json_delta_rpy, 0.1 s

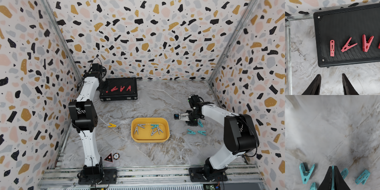R 312 -254 43, 16 6 -99, 98 -10 15, 4. L 528 330 156, 47 1 -88, -4 -100 -4, 41. Camera -134 80 879, 64 -3 -77, -2 -100 2

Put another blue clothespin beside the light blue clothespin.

{"right": {"position": {"x": 0.4, "y": -2.2, "z": -1.5}, "rotation": {"roll": 0.1, "pitch": -0.1, "yaw": -0.4}, "grip": 0.00}, "left": {"grip": 0.45}}
